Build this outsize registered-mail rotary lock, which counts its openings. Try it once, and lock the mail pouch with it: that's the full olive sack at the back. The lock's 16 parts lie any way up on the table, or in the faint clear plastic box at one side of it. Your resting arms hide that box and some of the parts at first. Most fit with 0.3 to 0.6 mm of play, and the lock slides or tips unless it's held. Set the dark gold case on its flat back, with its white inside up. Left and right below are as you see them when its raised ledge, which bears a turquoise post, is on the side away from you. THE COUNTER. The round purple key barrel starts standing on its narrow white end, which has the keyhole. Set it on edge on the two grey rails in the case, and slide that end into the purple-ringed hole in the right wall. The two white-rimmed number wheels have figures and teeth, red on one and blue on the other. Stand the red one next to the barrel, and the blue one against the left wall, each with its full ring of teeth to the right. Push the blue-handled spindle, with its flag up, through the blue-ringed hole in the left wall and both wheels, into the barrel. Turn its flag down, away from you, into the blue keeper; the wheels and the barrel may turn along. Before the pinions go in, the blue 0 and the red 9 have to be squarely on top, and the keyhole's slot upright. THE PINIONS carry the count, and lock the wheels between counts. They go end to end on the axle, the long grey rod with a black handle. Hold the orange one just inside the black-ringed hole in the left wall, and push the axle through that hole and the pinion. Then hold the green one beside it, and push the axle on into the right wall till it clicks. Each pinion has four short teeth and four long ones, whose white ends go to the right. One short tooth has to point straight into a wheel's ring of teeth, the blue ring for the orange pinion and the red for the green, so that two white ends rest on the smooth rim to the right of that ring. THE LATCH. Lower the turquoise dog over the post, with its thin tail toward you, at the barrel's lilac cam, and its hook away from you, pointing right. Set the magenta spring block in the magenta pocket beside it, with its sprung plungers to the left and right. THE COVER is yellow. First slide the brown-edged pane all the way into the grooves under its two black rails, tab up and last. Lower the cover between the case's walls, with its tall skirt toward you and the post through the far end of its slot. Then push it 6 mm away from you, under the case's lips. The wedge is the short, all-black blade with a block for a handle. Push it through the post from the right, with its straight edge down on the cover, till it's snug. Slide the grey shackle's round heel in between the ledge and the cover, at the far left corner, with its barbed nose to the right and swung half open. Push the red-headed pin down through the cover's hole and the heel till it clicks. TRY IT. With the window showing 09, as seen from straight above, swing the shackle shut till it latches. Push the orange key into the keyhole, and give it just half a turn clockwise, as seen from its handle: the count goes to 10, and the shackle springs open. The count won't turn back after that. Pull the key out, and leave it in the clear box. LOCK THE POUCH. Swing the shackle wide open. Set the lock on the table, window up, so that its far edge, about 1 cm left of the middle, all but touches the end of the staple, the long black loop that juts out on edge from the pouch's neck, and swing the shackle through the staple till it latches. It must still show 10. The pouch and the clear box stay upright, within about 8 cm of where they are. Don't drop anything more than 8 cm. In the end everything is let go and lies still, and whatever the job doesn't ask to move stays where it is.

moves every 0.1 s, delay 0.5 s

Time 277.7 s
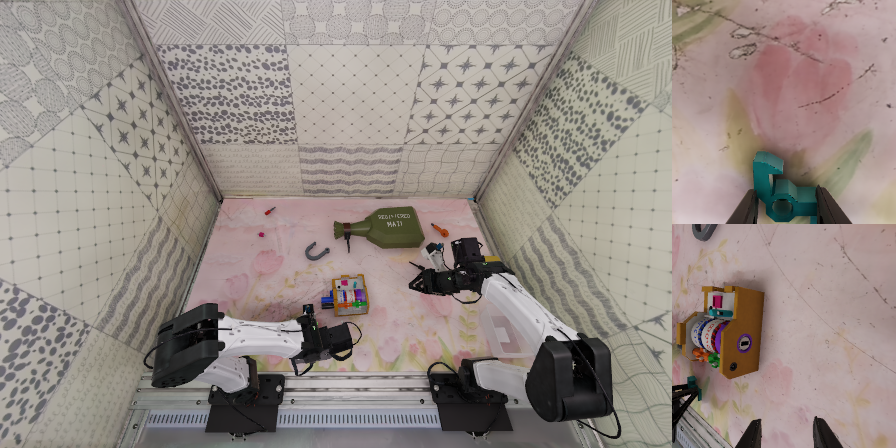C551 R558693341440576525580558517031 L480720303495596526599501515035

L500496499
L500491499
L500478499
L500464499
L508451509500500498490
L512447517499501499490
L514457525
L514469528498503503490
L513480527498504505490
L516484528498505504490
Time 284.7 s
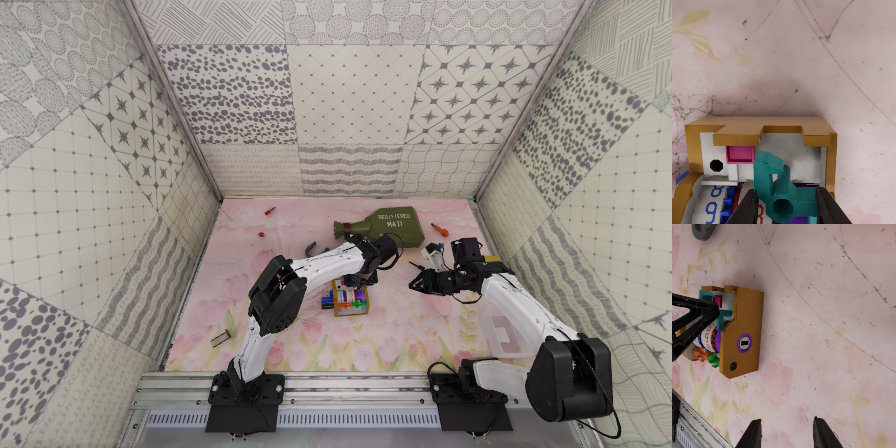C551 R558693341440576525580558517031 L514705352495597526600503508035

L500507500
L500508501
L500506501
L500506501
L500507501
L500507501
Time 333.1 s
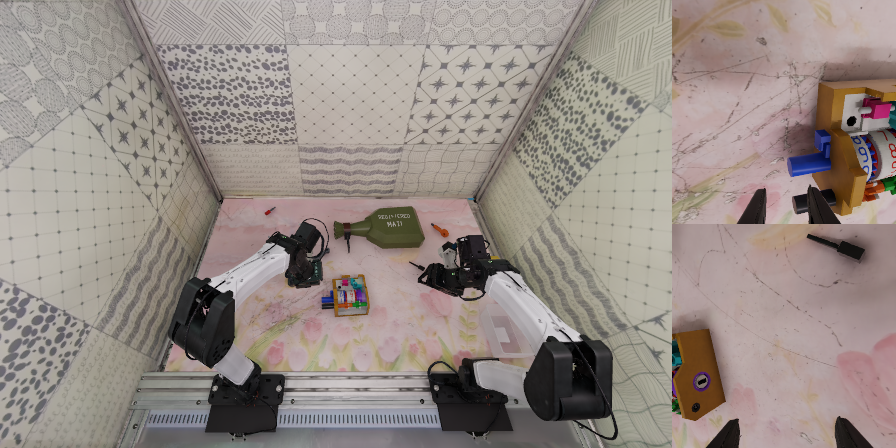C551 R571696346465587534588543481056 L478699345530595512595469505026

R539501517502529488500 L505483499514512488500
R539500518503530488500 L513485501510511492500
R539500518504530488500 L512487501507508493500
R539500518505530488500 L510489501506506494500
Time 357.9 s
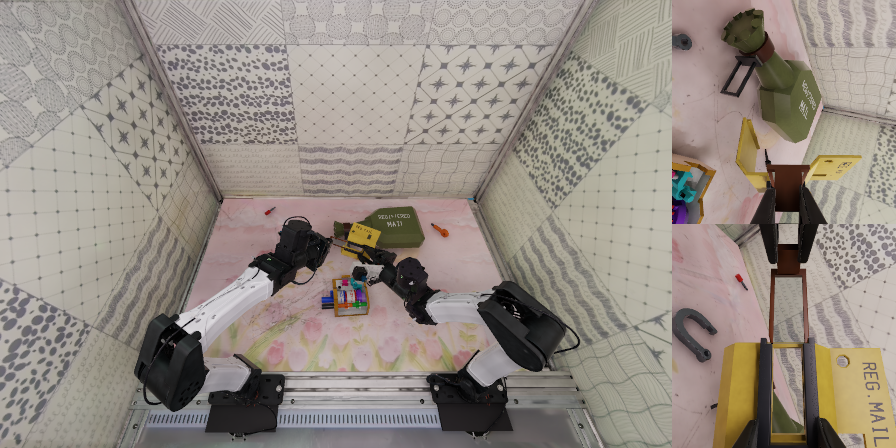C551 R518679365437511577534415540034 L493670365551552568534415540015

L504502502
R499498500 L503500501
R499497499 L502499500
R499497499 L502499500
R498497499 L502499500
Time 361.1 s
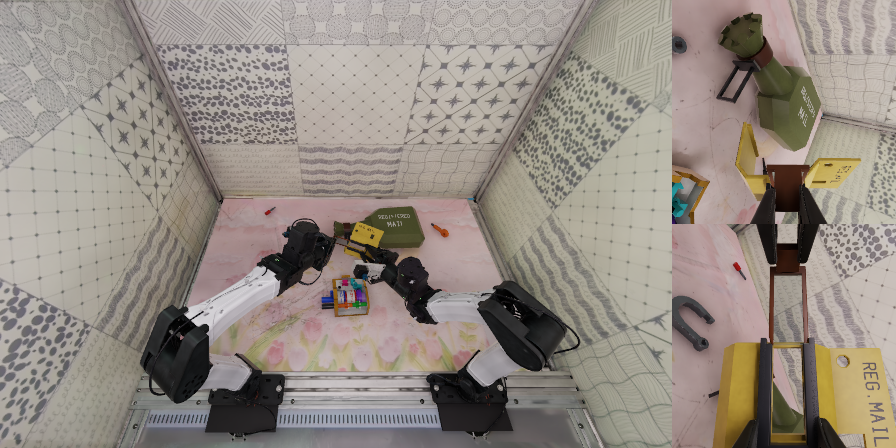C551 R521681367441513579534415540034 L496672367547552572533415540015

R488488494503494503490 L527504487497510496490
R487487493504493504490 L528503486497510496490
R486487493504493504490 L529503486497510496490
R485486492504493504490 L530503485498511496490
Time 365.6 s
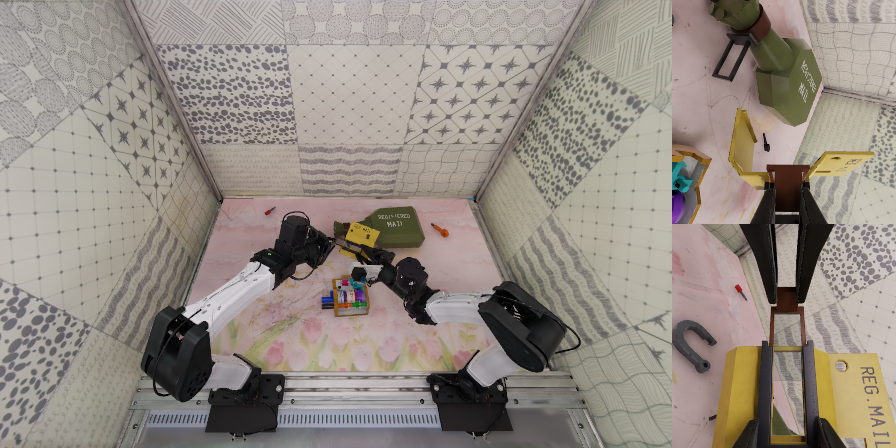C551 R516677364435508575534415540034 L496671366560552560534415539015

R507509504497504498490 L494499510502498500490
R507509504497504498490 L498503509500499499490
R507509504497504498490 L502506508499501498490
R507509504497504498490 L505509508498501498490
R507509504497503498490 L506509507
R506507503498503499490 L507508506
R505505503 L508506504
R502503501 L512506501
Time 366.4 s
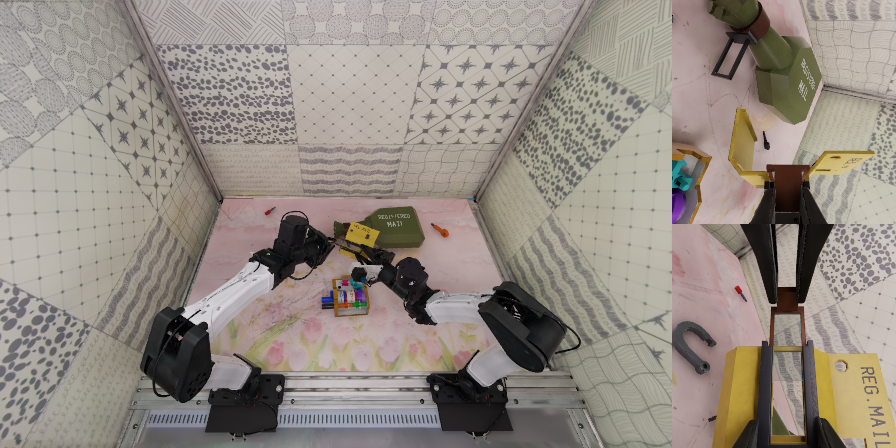C551 R516677364434508575534415539034 L496670366562552560534414539015

L514505499499502498490
L515506498498502498490
R498501500 L516507497498502498490
R498501499 L516507497498502498490
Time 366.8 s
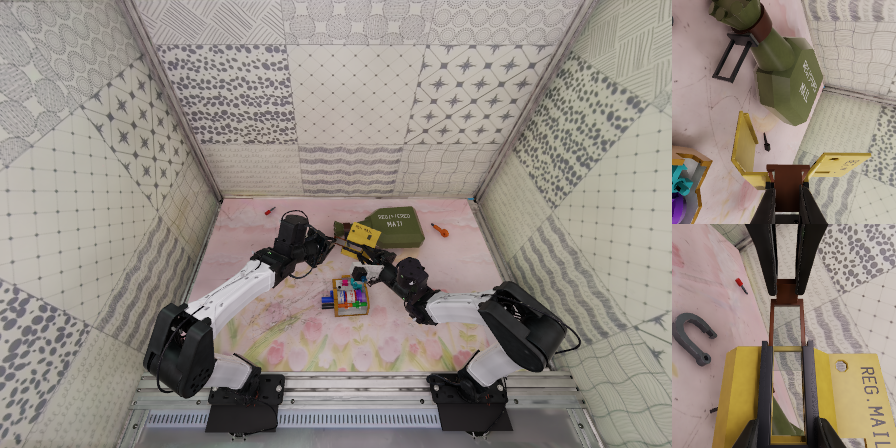C551 R518679365437510577534415540034 L496672367561552560534415540015

R498501499 L515507497498502498490
R498501499 L514506498498502498490
R498501499 L513506498498502498490
R498501499 L513506498498503498490
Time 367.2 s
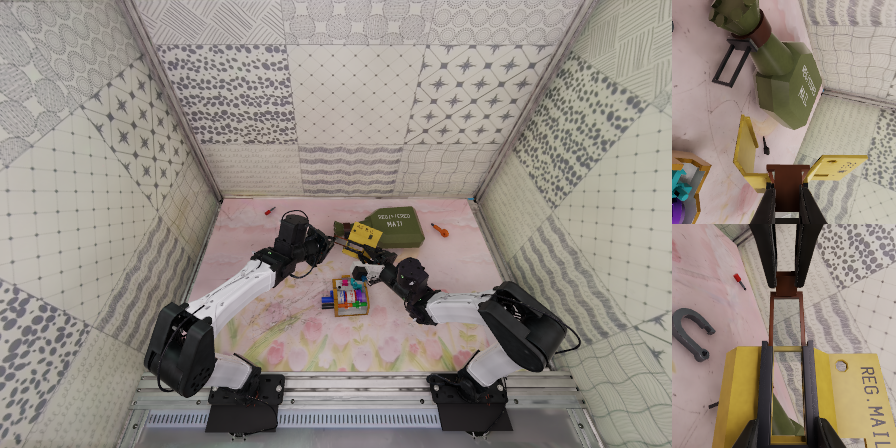C551 R518679365438510577534415539034 L496672368560552561534414539015

R498501499 L513506498498502498490
R498501499 L510505498498502498490
R498500499 L506503499
R498500499 L502502499
R498499499
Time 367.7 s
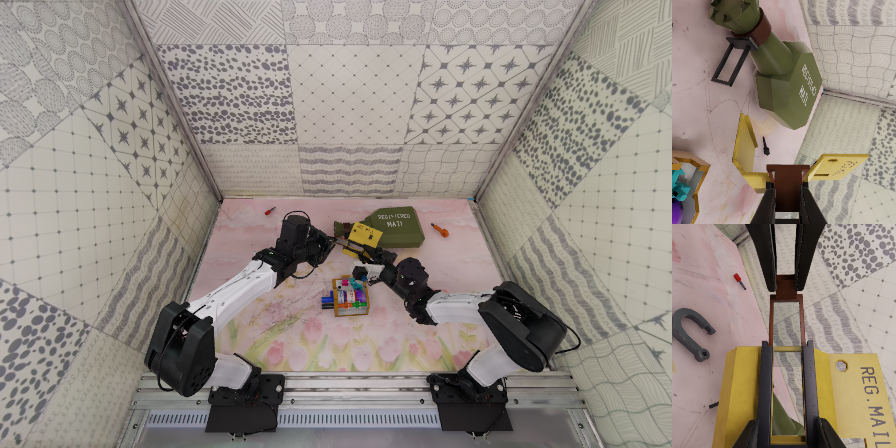C551 R518679365438511578535415539034 L497672368561552561534414539015

R498499499
R498499499
R498499499
hold
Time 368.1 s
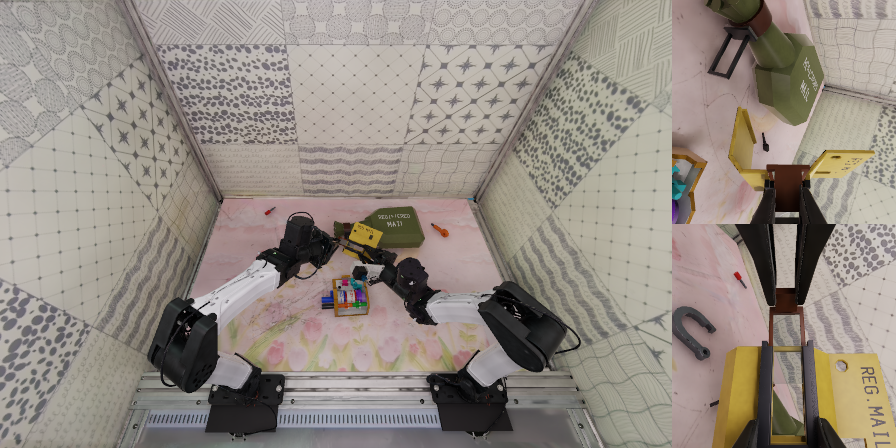C551 R519679365438511578535415540034 L499673367562552559533415540015

hold
L503501499
L506502499
L509503498
L511503498
L510503498
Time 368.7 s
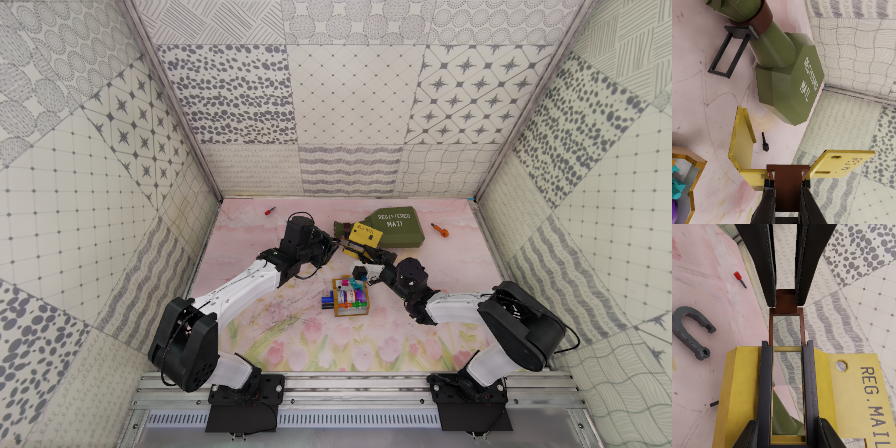C551 R519679365438511578535415540034 L499673368562552559533415540015

L509503499
L505502500
L504501500
L504502500
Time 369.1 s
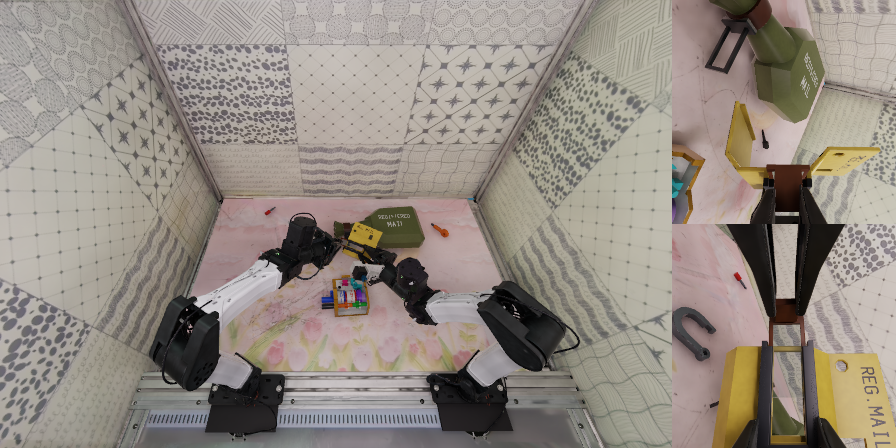C551 R518679365438511578535415540034 L502674367563551558533414540015

L505502499
L506502499
L506502498
L506502498
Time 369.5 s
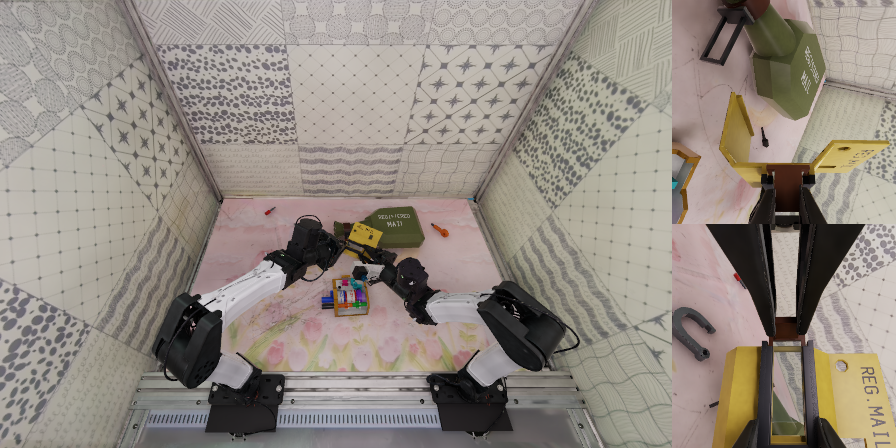C551 R519679365438511578535415540034 L504674366563551558533414540015

L506502498
L506502498
L504502499
L504501499
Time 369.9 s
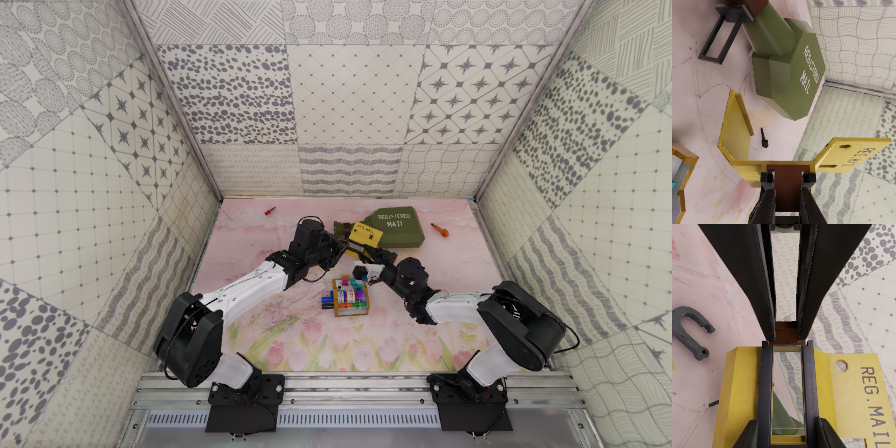C551 R519679365438511578535415539034 L505675366562551559533414539015

L503501499
L503501499
L503501499
L503501499
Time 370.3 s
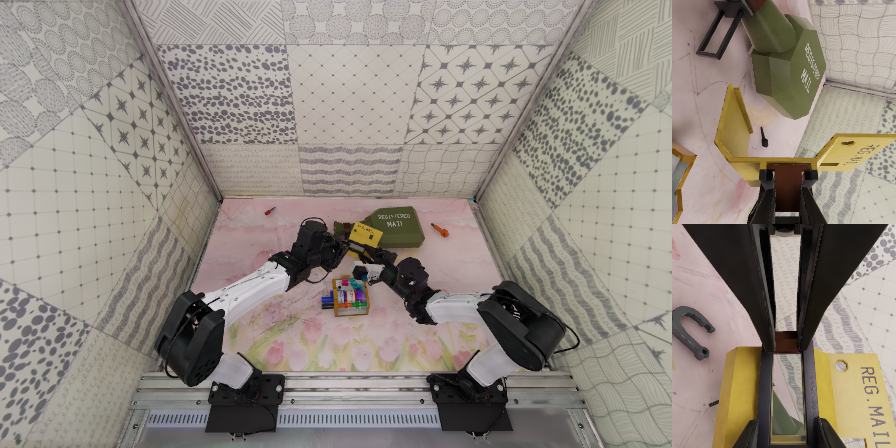C551 R519679365438511578535415540034 L507675366562551559533414540015

L503501499
L503501499
L503501499
R499498500 L502500499
R499498500 L502500499
R499497500 L502500499
R499497500 L502499499
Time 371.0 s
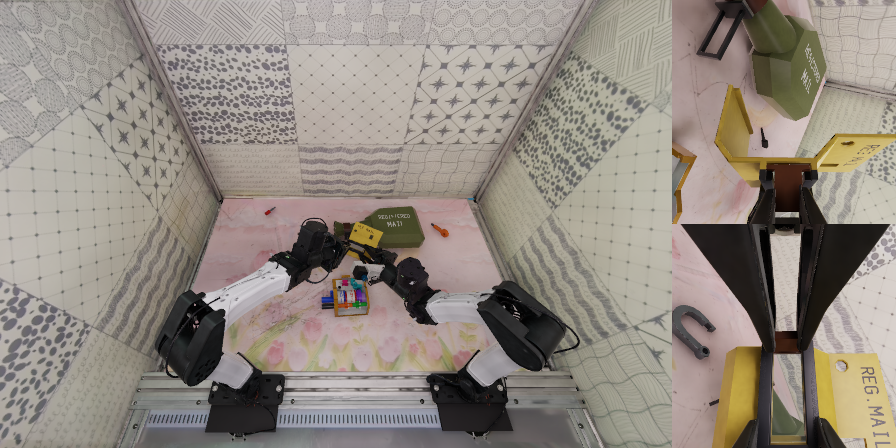C551 R519679365438511578535415540034 L507675366562552560533414540015

R499497500 L500499500
R499497500 L499499500
R499497500 L499499500500500500516
R499497500 L499499500500500500516
R499497500 L499499500500501500514
R501498502 L494497503
R503500503 L492496505
R503500503 L493496504
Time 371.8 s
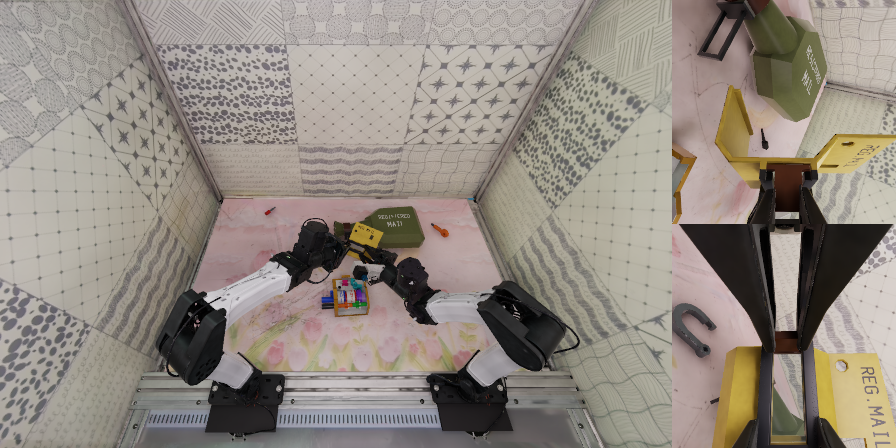C551 R519680365438512578535415540034 L507676366561552560533415540016

R503500503 L494496504
R503500503 L495497503
R502500502 L496498501
R502500502 L497499500
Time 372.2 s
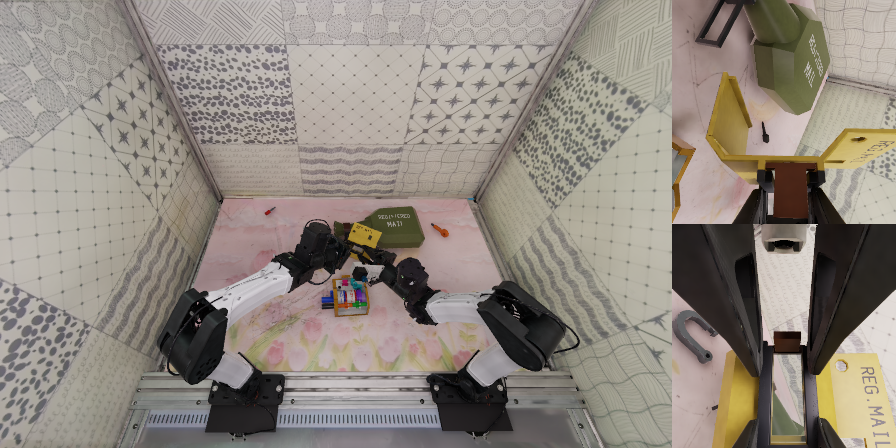C551 R518679365436511576534415540034 L509676364563552557533415541029

R502500502 L498499499
hold
hold
hold
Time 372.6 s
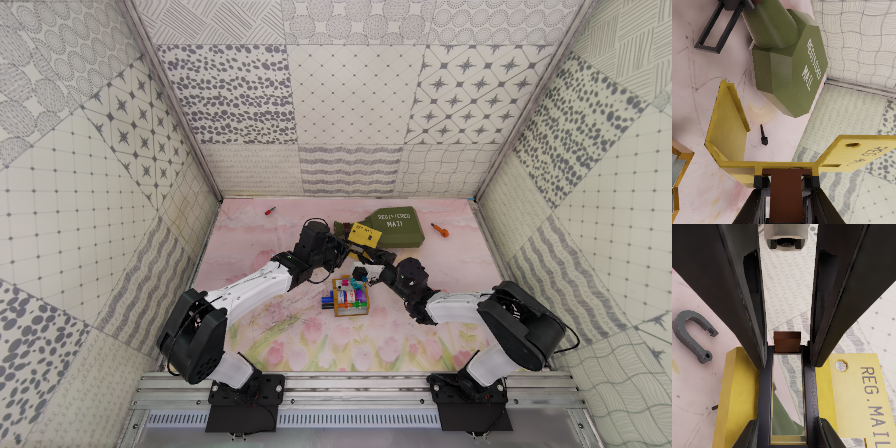C551 R518679365437511577534415540034 L508676365563552558533415540029

L499498499
hold
hold
hold
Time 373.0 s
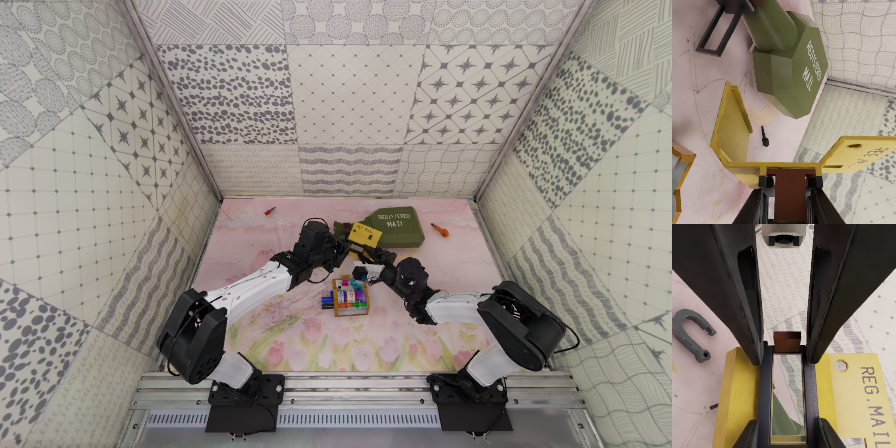C551 R518679365437510577535415540034 L508676366562552558533415540029

hold
hold
L496498497
R500500500 L492494495
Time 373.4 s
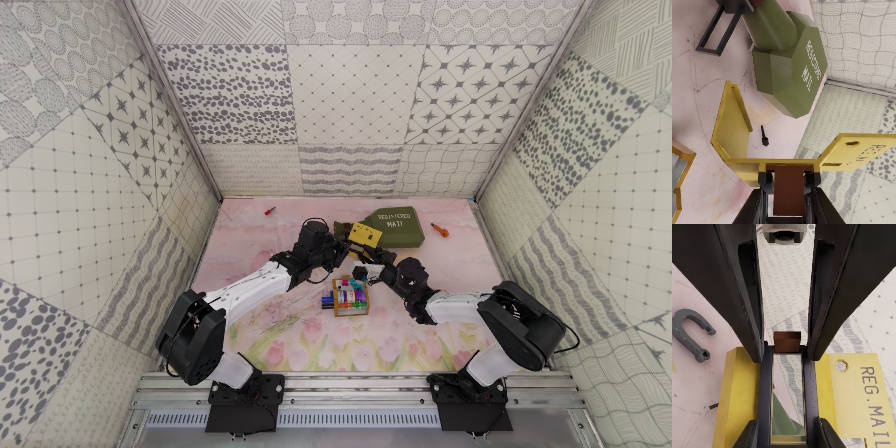C551 R518679365437510577535415540034 L507675365562552559533415540030

L485485487500501501500
L479479482500501502500
L483485484499502503500
R500485498498499499490 L487489487499504507500
R500471497497497498490 L491493491499507511500
R500457496496496498490 L490492491499509513500
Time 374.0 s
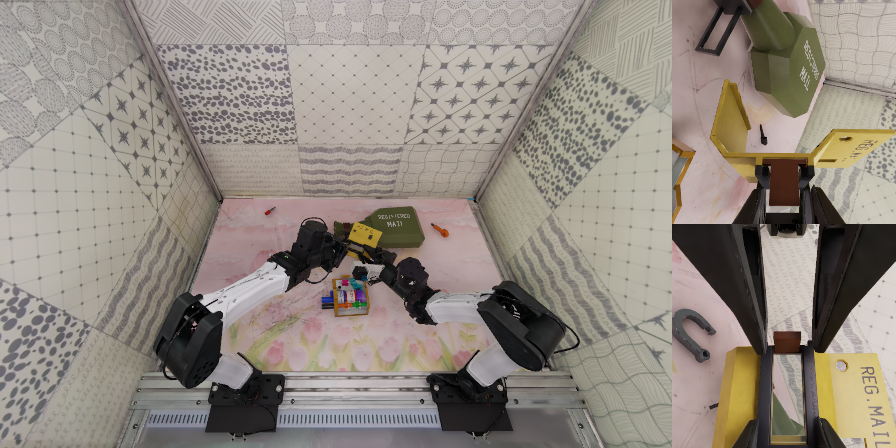C551 R518679365437510577535415540034 L505672364562551559533414539030

R500466496496496499490 L491494492499507511500
R500479491489494495490 L488500489499509512500
R500490487483492492490 L485506486499511514500
R499486484481491492490 L482506486500511514500
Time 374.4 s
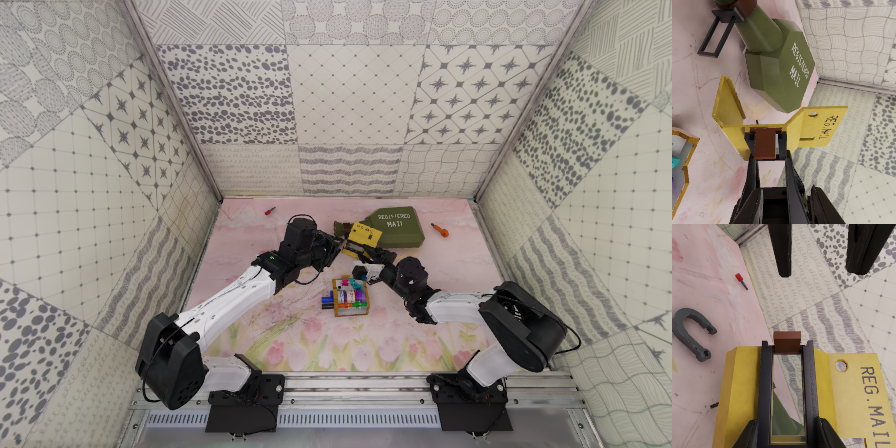C551 R518676365437512577534415541034 L500665360561552559537415537030

R499481477478489493490 L477508482501514516500
R498486472474487493490 L473511479502518517500
R498500467470485494490 L468518476501521517500
R498511463468485495490 L467523474501523517500
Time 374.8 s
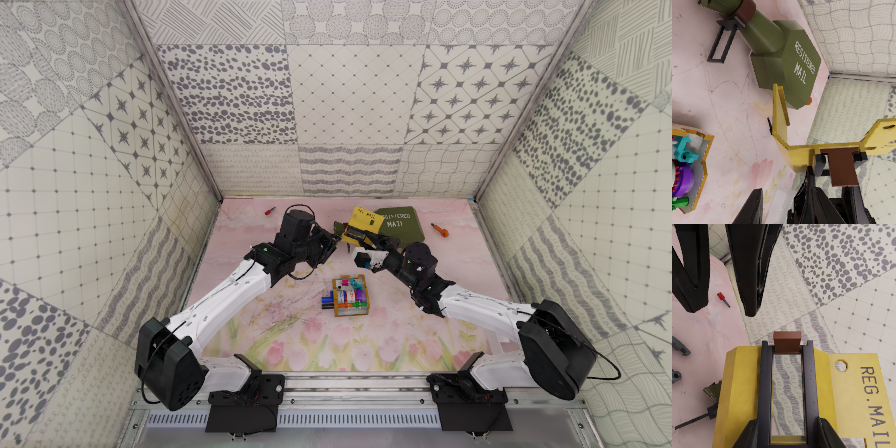C551 R517660364434513574532416543034 L497662359559558555549419533030

R499521469473488496490 L479521478500519512500
R498523469474489497490 L482527476499520511500
R498520470475490499490 L481535475498521510500
R498514473478491500490 L479536477498518509500
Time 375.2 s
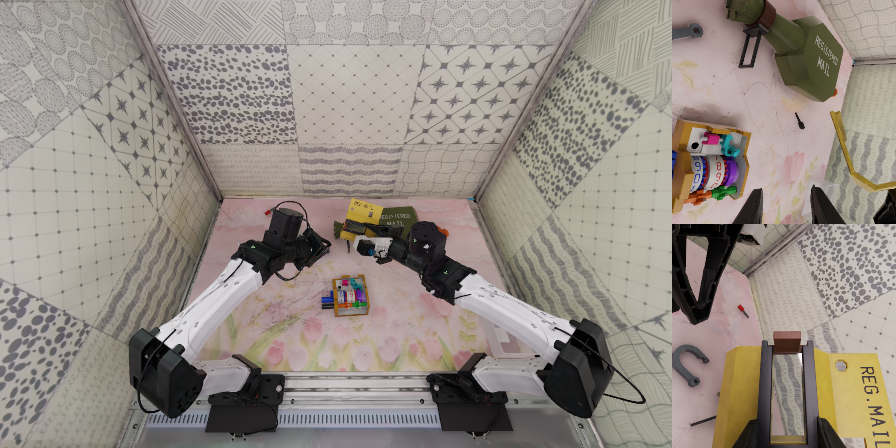C551 R516645360427524564525422557034 L487663355556566550564427524030

R498513475479491501490 L480539477499519508500
R498517475479491501490 L482539477500520506500
R497519475478491500490 L481541478500521505500
R496524474477491500490 L486545481500520503500
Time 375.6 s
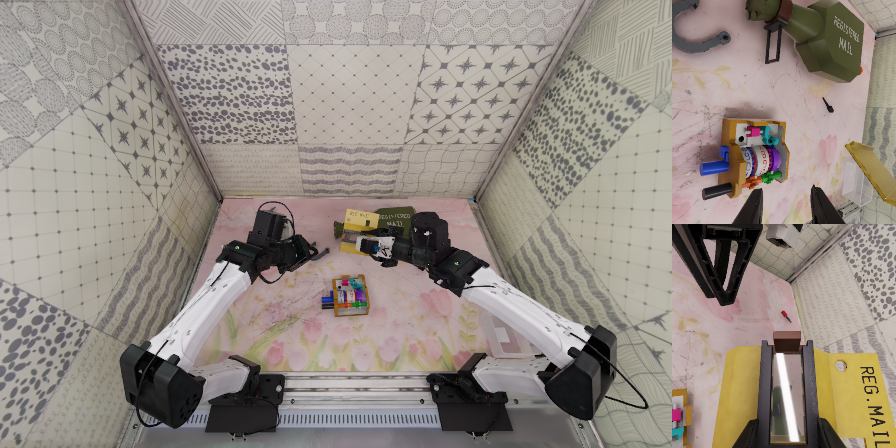C551 R515649352423540549515436575034 L479667350556571543575435510030

R496527475477491499490 L492546483501519502500
R496530475476491498490 L496549485501518500500
R496539474474491497490 L499534491501514499500
R496546472473491496490 L502520497501509498500
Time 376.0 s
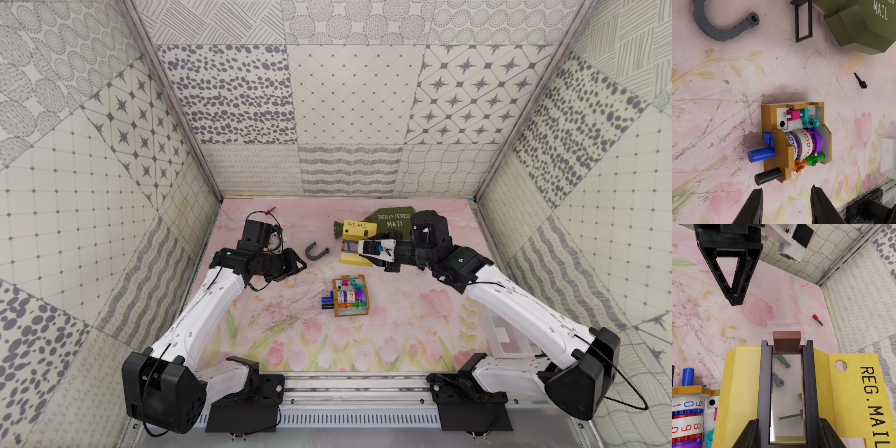C551 R515651346419546537510449585034 L470678345555576535581441499030

R497543474476492496490 L505508499501506498500
R498550476476493495490 L505507498499504498500
R499553477477494495490 L505508497497503498500
R499558478477494495490 L504509496497502497500
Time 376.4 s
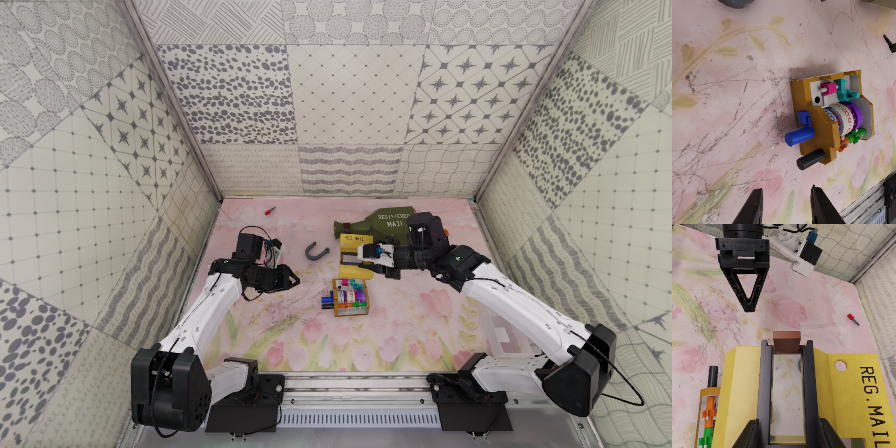C551 R514657341418552523503464593034 L466691340557578527582444487030

R500545481481495496490 L504508496497501498500
R499542486485496498490 L502506497497501498500
R499538490488497499490 L501502499
R500542491488498499490
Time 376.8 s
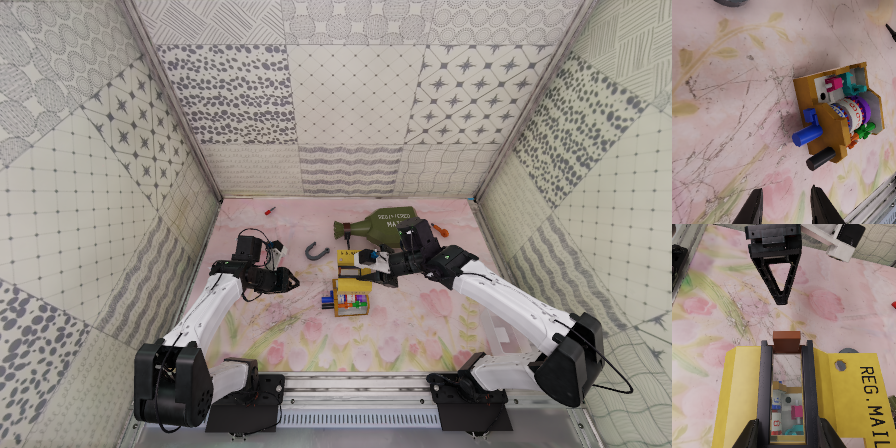C551 R513668337419558510497479598034 L466691341558577527581445482030

R501535492489498499490
R501529494492498500490
R500523495493498502490
R500524495494498502490
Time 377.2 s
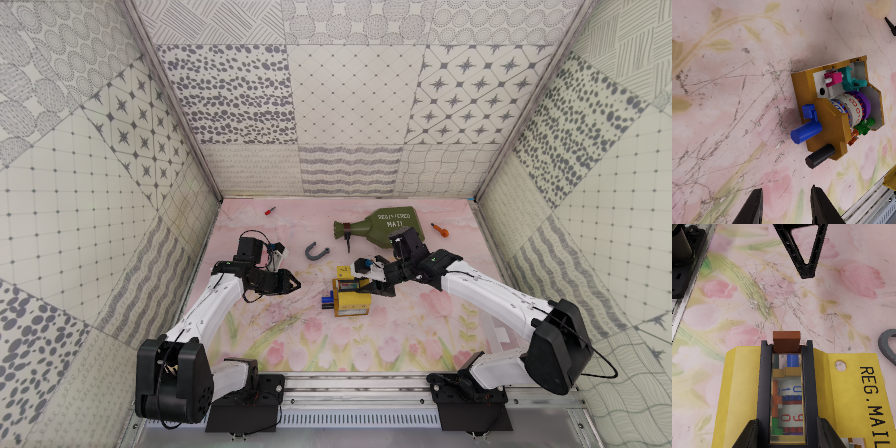C551 R513680334422562501494491599034 L467693340560576524580442482030

R501521493493498501490
R501517495493498501490
R501514497494498501490
R502514497494498501490
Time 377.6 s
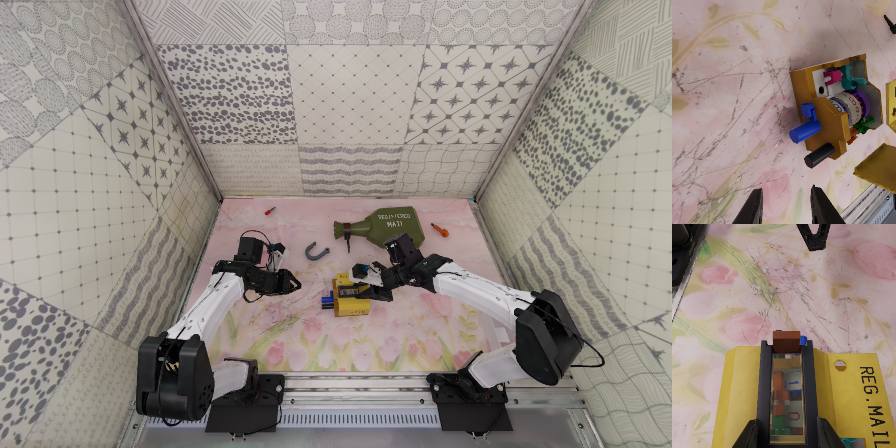C551 R512688335423564499494494600034 L467693340561576524579442482030

R501514497493497500490
R501513497493497501490
R500512498494497501490
R500507497495497501490
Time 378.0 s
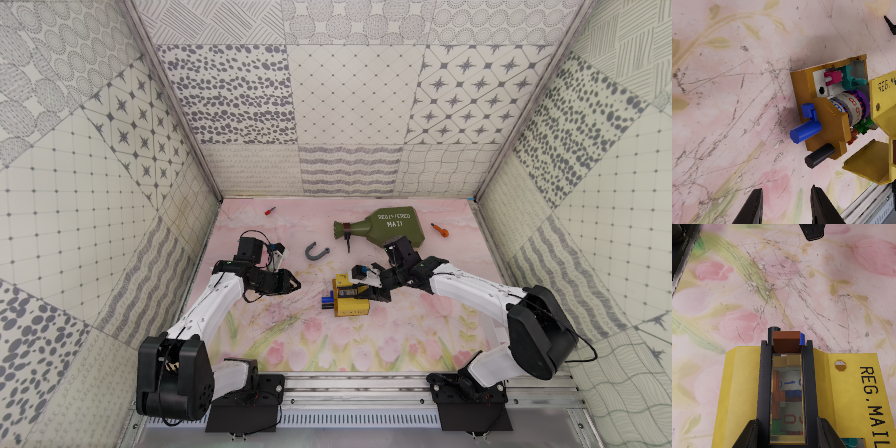C551 R512691336422563500495495600034 L467693340561576524579442482030

R499504496495497502490
R499503494495497502490
R500504493495497502490
R500504493494497501490
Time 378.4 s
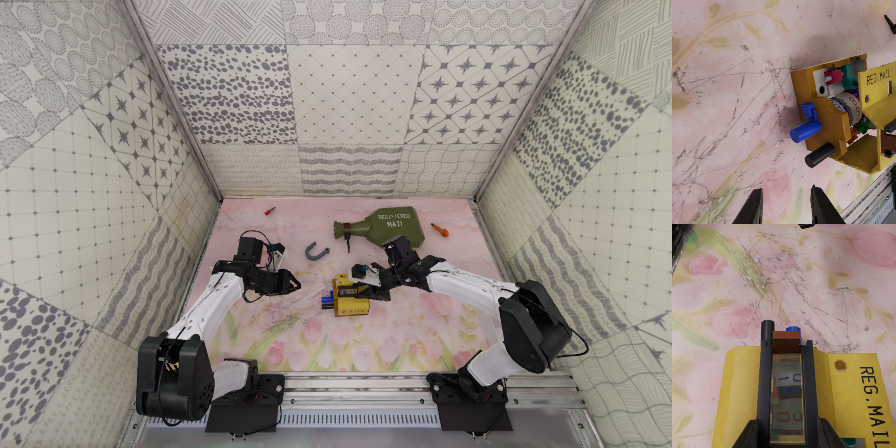C551 R513695338423564499495496600034 L467693340561576524580442483030

R500504493494497501490
R501504493495498501490
R501503493496499500490
R502503494497499500490
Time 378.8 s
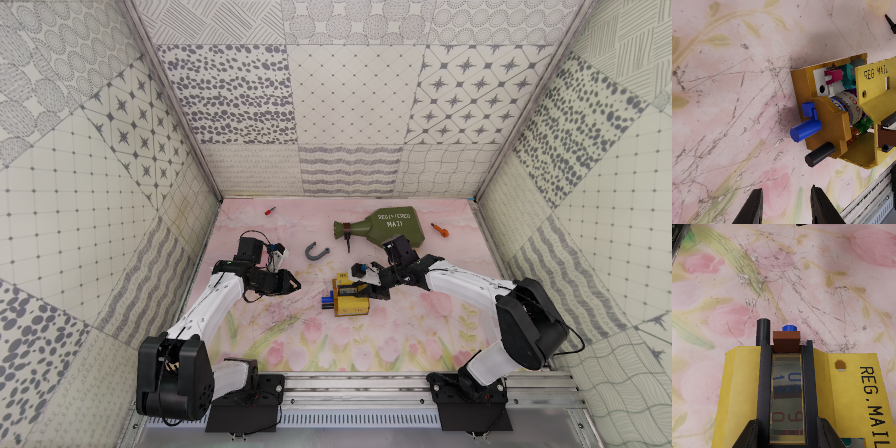C551 R512695339423564499495495600034 L467693340561576523580442483030

R502503495
R502503497
R502503498
R502503499
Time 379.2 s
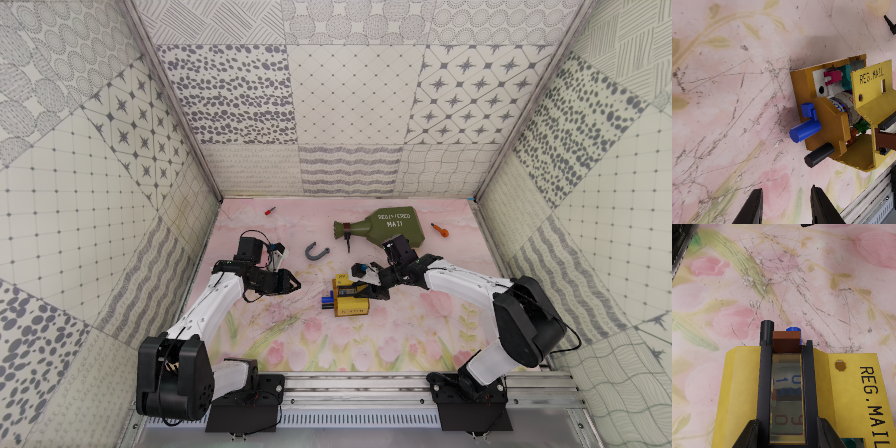C551 R512695338422562496493498600034 L467693340561576524580442483030

R501503499
R501503499
R501502499
hold
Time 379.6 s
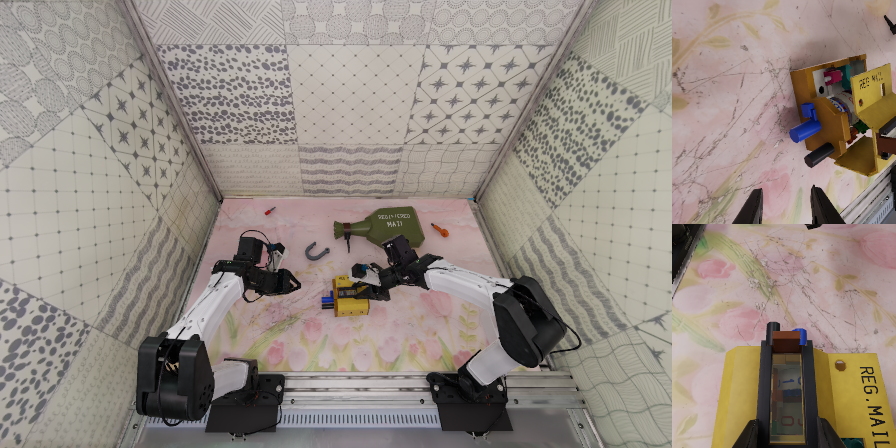C551 R512695337422562494493500600034 L467693340561576524580442483030

hold
hold
R500501502
R501502504
